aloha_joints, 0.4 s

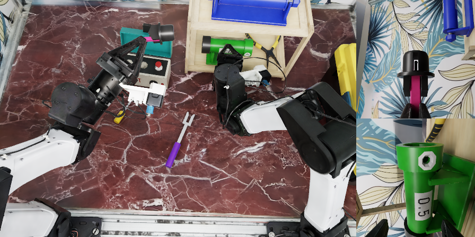R joints 33 116 51 49 35 101, 469 -110 95, 97 -5 -24, -24 3 -97, 55. L joints -24 80 29 70 13 97, 349 102 299, 75 -59 29, 34 -3 -94, 10. Camera -49 19 822, 41 0 -91, 2 -100 1
[-0.423, 1.391, 0.500, 1.214, 0.224, 1.699, 0.11, 0.583, 2.029, 0.898, 0.848, 0.610, 1.765, 0.59]

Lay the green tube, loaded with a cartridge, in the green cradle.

[-0.423, 1.391, 0.500, 1.214, 0.223, 1.699, 0.00, 0.583, 2.027, 0.887, 0.831, 0.608, 1.772, 0.60]
